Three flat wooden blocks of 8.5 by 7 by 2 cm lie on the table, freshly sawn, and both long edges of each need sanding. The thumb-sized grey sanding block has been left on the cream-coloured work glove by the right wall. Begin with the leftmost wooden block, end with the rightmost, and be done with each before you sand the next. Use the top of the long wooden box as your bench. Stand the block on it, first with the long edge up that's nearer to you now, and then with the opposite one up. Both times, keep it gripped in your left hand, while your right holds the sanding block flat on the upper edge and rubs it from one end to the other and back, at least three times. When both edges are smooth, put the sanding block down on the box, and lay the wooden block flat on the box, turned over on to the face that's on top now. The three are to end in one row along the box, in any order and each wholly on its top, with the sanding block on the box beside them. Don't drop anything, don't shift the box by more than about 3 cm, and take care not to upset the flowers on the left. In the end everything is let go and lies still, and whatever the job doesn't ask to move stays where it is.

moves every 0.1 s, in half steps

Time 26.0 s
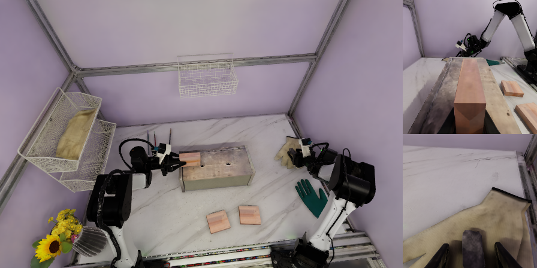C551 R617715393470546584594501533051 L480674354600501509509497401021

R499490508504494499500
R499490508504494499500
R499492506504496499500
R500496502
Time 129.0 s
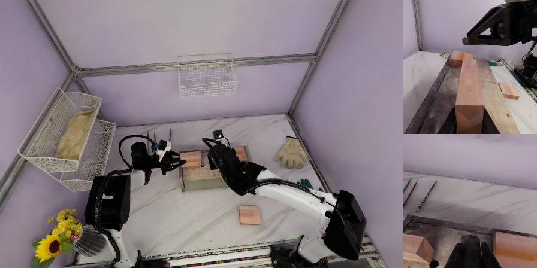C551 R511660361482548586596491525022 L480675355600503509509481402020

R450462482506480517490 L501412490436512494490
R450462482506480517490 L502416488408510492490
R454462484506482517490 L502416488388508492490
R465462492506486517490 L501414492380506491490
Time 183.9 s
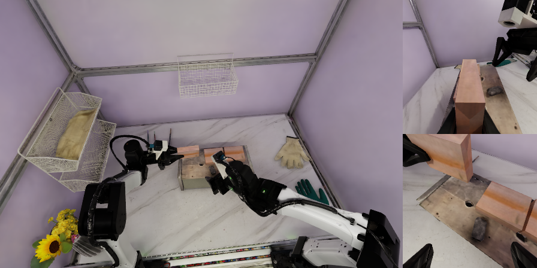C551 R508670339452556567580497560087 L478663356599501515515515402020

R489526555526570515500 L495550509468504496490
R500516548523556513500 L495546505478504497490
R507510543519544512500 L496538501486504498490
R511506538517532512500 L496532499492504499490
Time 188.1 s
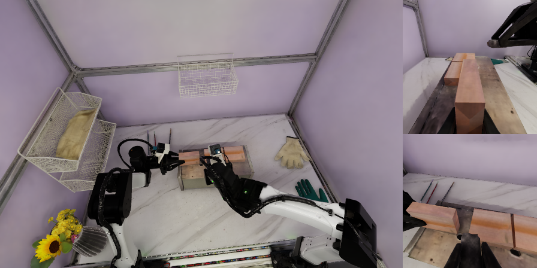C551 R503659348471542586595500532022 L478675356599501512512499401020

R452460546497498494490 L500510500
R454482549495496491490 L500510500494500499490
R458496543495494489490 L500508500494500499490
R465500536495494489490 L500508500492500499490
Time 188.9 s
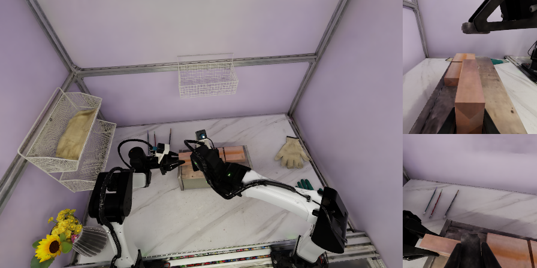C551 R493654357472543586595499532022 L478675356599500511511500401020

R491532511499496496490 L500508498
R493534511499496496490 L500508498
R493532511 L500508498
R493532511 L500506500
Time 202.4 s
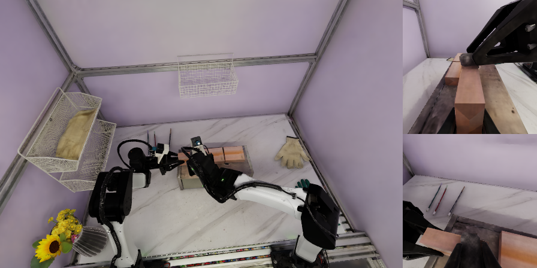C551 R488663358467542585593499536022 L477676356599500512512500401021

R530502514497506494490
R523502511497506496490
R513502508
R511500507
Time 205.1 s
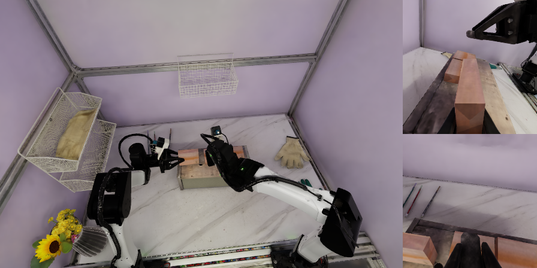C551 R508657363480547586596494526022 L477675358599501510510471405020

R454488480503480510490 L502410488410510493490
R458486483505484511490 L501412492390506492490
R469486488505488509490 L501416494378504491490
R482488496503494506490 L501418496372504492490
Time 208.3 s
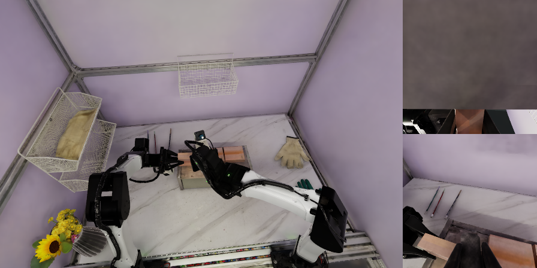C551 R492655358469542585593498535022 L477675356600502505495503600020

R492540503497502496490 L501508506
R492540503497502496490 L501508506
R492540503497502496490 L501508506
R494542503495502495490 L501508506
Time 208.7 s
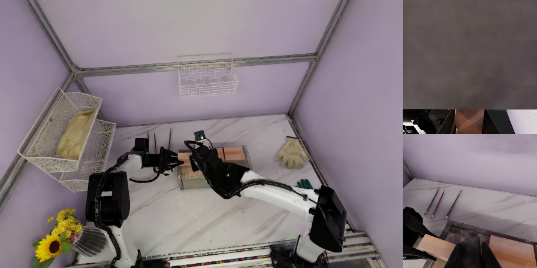C551 R491656358469542585594498535022 L477675356600502505495503600020

R496538501495502495490 L501508506
R498524500 L501508506
R500508500 L501508506
L501508506
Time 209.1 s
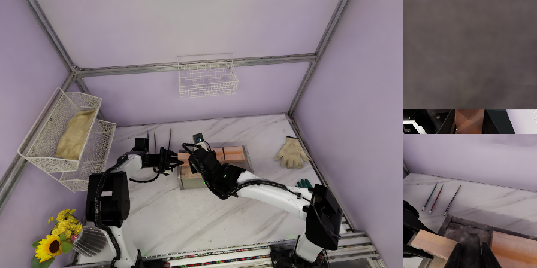C551 R491661358470545584594497535022 L477675356600502505495503600020

L501508506
L501508506
L501508506
R500514498 L501508506
R499528496 L501508506
R492528497 L501508506
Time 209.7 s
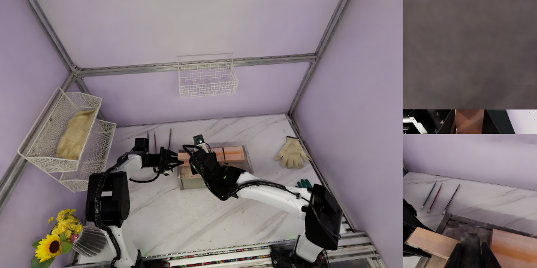C551 R491663358471545585594497534022 L477675356600502505495503600020

R484516498 L501508506
R468512498 L501508506
R454512498 L501508506
R434512498 L501508506
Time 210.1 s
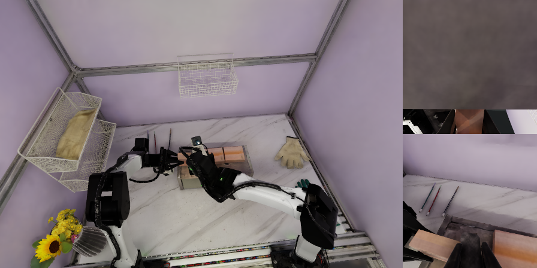C551 R488663358473542587595496531022 L477675356600503505495504600021

R424512494496494499490 L501508504
R422512492494492499490 L501506504
R425514488494492497490 L503506504
R435512488492492497490 L503504504
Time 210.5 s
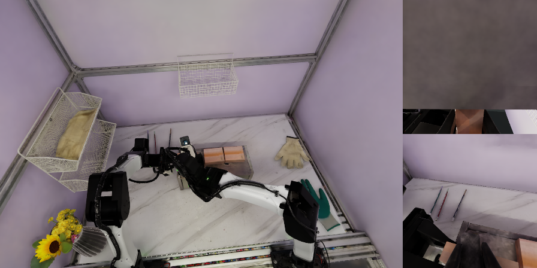C551 R477663359472541587595497532022 L477675356600503505495504600020

R445512489492492497490 L503504504
R467512492493494495490 L503504504
R483510494495494495490 L503504504
R505512495495494495490 L503504504
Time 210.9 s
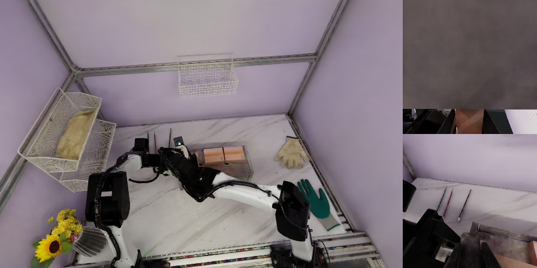C551 R473663358472542586595498532022 L477675356600503505495504600020

R519514496494494497490 L503504504
R541516495495494495490 L503504504
R559516493493494495490 L503504504
R581516494491496489490 L503504504
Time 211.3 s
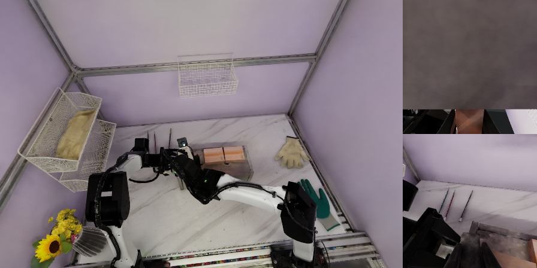C551 R476663357468540586594502534022 L477675356600503505495503600020

R595516500492498487490 L501504504
R594514506494498485490 L501504504
R590512507496498485490 L501504504
R572510507496500485490 L501504504
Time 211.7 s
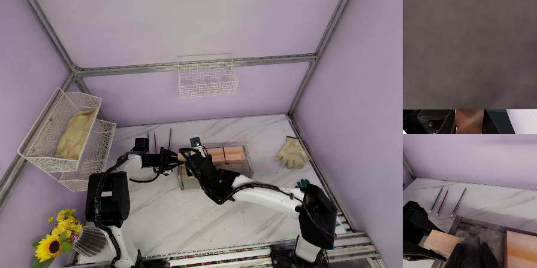C551 R487663357467541585594502535022 L477675356600504505495503600020

R556508505496498485490 L501504504
R534510502496500485490 L499504504
R518512500496500487490 L499504504
R496512499496500487490 L499504504
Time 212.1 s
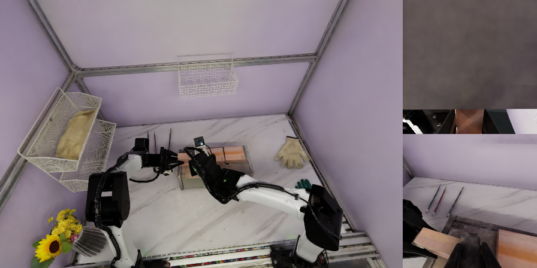C551 R490663357467541585594502535022 L477675356600504505495502600020

R478512499496500487490 L499504504
R454512498496500487490 L499504504
R436512498497500490490 L499504504
R426512495497498494490 L499504504
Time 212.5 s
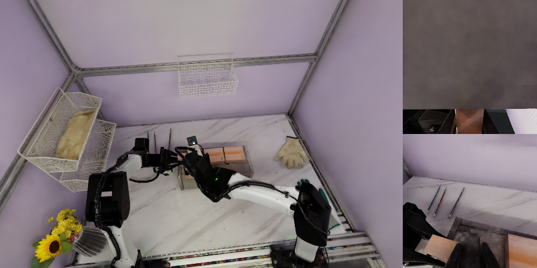C551 R483663358470542586594498533022 L477675356600504505495503600021

R426512493495498495490 L499504504
R437510492495496495490 L501504504
R447510491495496495490 L501502504
R469510494495496495490 L499504504
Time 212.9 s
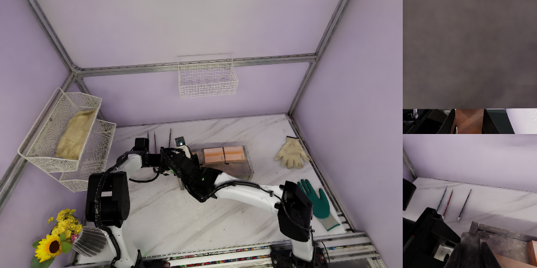C551 R473663358470541586594498533022 L477675356600504505494503600020

R482510496495498495490 L501504504
R504512497495498495490 L501504504
R516512498495496495490 L501502504
R536514499495496495490 L501504504
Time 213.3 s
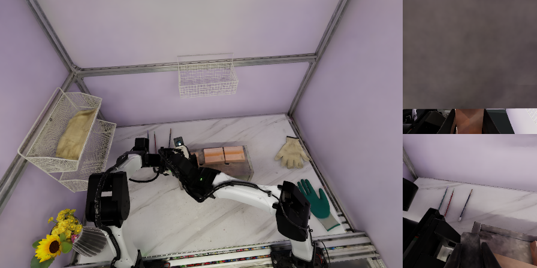C551 R473663358470541586594499533022 L477675356600504505494503600020

R555514497495496495490 L501504504
R569514495493496491490 L502504502
R575516499494498487490 L500504502
R568514503494498485490 L500504502
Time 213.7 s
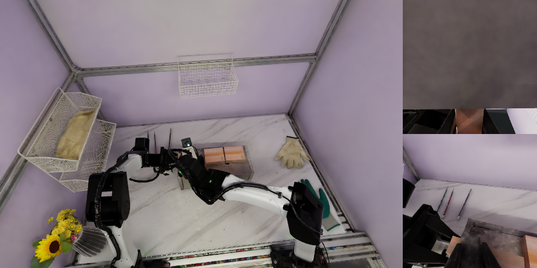C551 R479663357467540585594503535022 L478675356600505505495502600020

R562512504494498485490 L500504502
R556512505496500485490 L499504504
R552510505496500485490 L499502504
R550510504496500485490 L499502504
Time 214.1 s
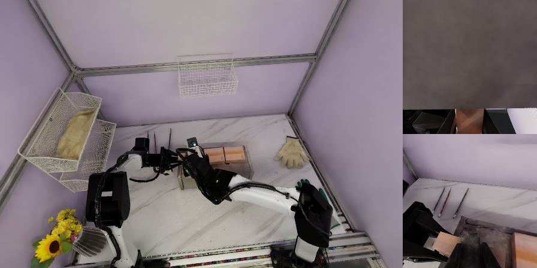C551 R484663357466541585593503536022 L478675356600505505495502600020

R546510504496500485490 L498502504
R546506504496502485490 L498504504
R544504504496502485490 L498502504
R544502504496502485490 L498502504
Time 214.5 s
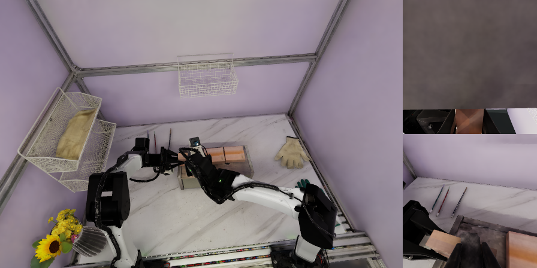C551 R486663357467541585593502536022 L478675356600505505495502600020

R540502503496502485490 L498502504
R534502502498502488490 L498504504
R530502502498500488490 L498502504
R528502502498500488490 L498504504
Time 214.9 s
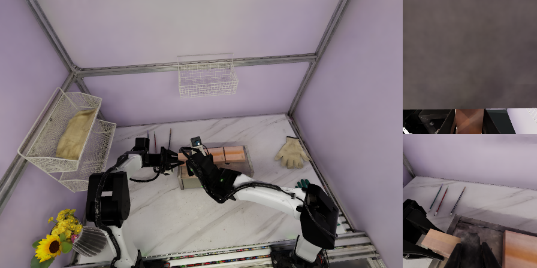C551 R487663357467542585593502536022 L478675356600505505495502600020

R528502502498502488490 L498502504
R528502502497502490490 L498502504
R526502501497502490490 L498504504
R518502500499500494490 L498504504
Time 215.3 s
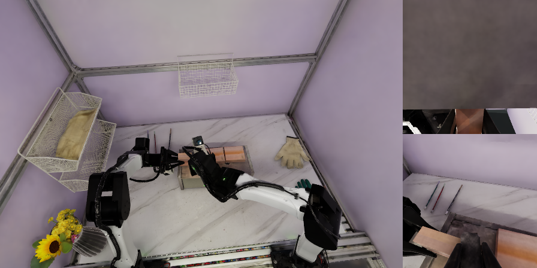C551 R490663358469544584594498535022 L478675356600505505495502600020

R508500499 L498504504
L498504504
L498502504
L498502504
L498502504
L498502504
L498504504
L498502502
L498502504
L498502504
L498502504
R490510499 L498502504
R482520498 L498502504
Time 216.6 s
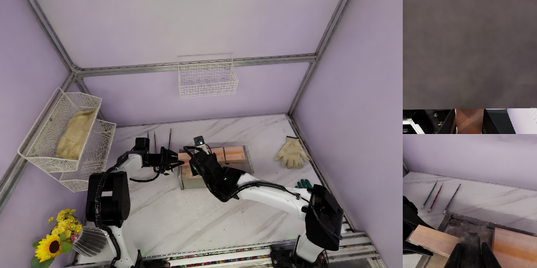C551 R491663358470544584594497535022 L478675356600505505495502600020

R466520498 L498504504
R450522500 L498502504
R430520499 L498502502
R409522499 L498504502
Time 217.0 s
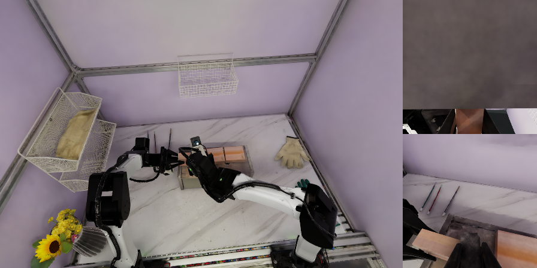C551 R488663358473542586594495532022 L478675356600505505495502600020

R406522496496496501490
R406522492494496503490
R416522491492494503490
R425520490491494505490
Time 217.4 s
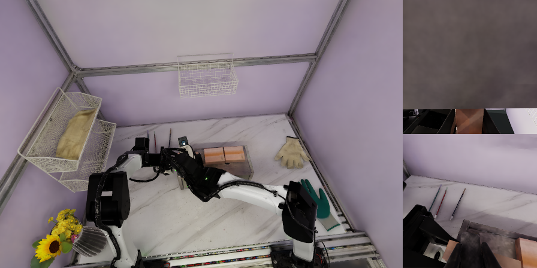C551 R477663358473542587595494532022 L477675356600505505494503600020

R445520491493494505490
R459522491493494505490
R483522494494494503490
R497524494494494503490
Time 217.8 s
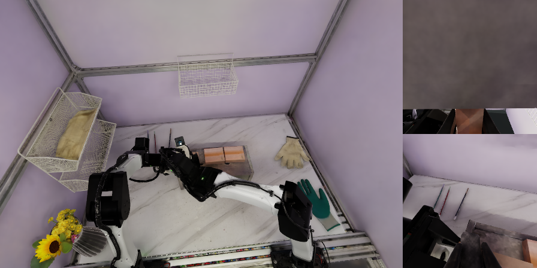C551 R475663358473542586594495532022 L477675356600505505494503600020

R519524494496494503490
R539526493494494503490
R561526496492496499490
R574524501493498495490
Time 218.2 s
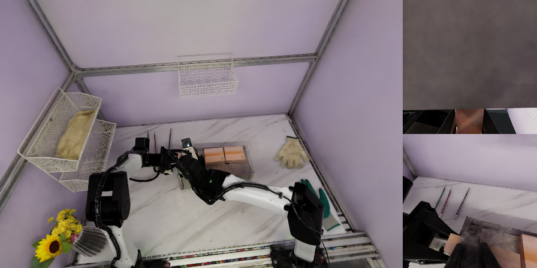C551 R481663356468541585594500535022 L478675356600505505495501600020

R576522506495500493490
R573522509495500491490
R555518509495500491490
R541518507495500491490
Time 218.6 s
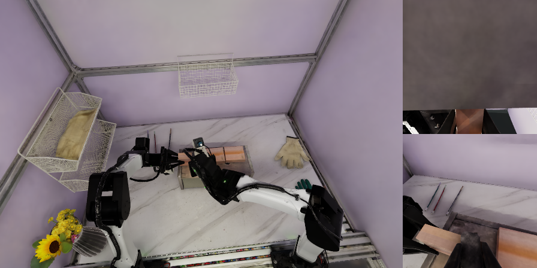C551 R490663357468542585594500535022 L478675356600505505495501600020

R517518506497500492490
R501518504497502494490
R479520503497502494490
R459520503497502494490
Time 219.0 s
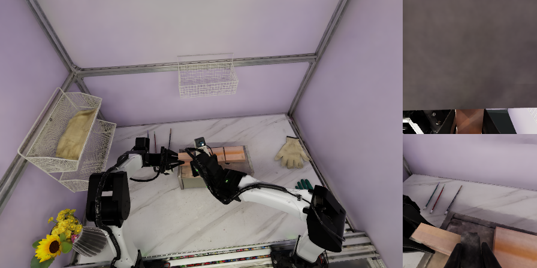C551 R491663357469542585594499535022 L478675356600505505495501600020

R435520502497502494490 L498502502
R417520502
R409520499
R408522496
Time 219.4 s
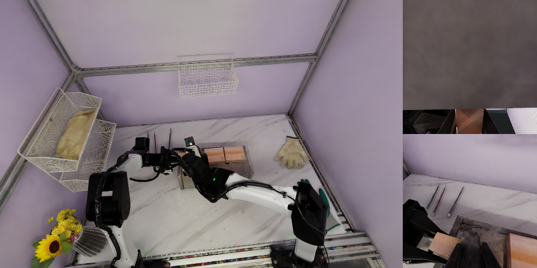C551 R482663358472542586594495533022 L478675356600505505495502600020

R416520495494498503490
R426520495494498503490 L498504498
R448520495494498503490 L498504498
R464520495496498503490 L498504498
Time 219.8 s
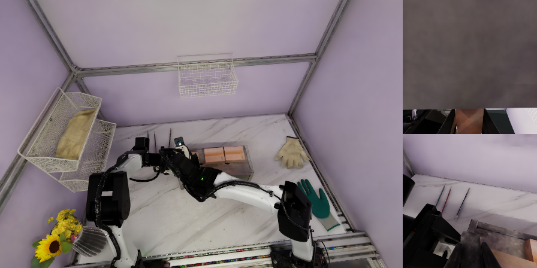C551 R474663358472543586594495533022 L478675357600505505494502600020

R486520496496496503490 L498504498
R498522498496496503490
R520524499496496503490
R537524497494496501490
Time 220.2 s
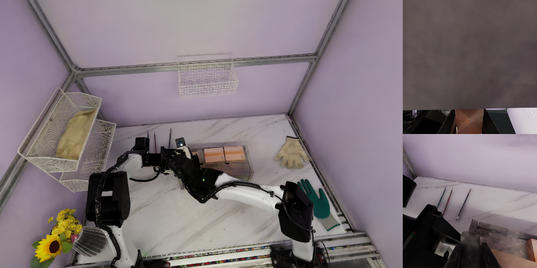C551 R475663357470541586594498534022 L478675356600505505495501600020

R555524497494496497490
R562522502495498495490
R554522505495500493490
R545520508495502493490
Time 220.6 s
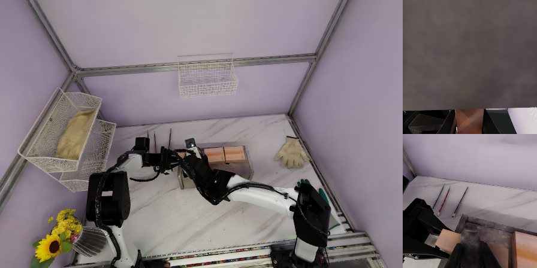C551 R483664356468541585593500536022 L478675356600505505495501600020

R537518507495502493490
R537516507495502491490
R535516507495502491490
R529514508497502492490
